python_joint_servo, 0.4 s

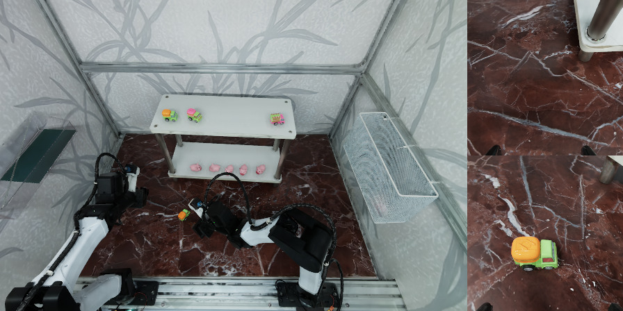R joints 57 104 44 29 -1 -1, 253 85 60, 45 72 -53, 85 -53 0, 75. L joints 3 61 39 -23 5 5, 314 303 140, 70 -5 -71, -8 -100 -1, 52. Camera -110 -52 894, 62 0 -78, 1 -100 0
right.servo_j([0.994, 1.818, 0.762, 0.513, -0.018, -0.014])
right.gripper.move(0.075)
left.servo_j([0.059, 1.071, 0.687, -0.405, 0.079, 0.095])
left.gripper.move(0.052)

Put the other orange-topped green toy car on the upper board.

right.servo_j([1.006, 1.872, 0.808, 0.560, -0.024, -0.024])
left.servo_j([0.287, 1.043, 0.681, -0.471, 0.238, 0.254])
left.gripper.move(0.053)
